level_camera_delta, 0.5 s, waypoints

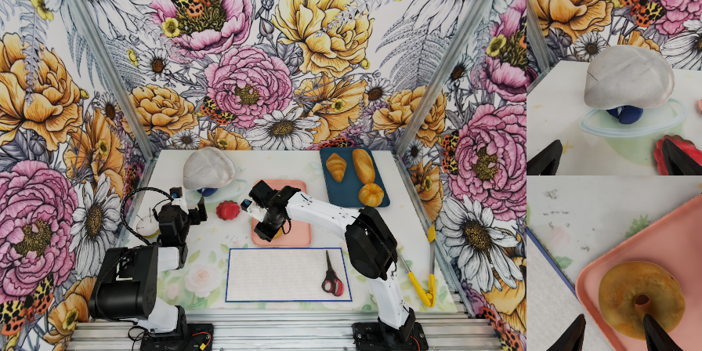R 4 825 444, -22 97 14, 54 0 84, 54. L -269 766 528, -1 27 96, 100 -6 3, 93. Camera 886, -1 76 65, 100 1 0

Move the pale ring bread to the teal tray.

R497529502498501497499 L500500500500500500501
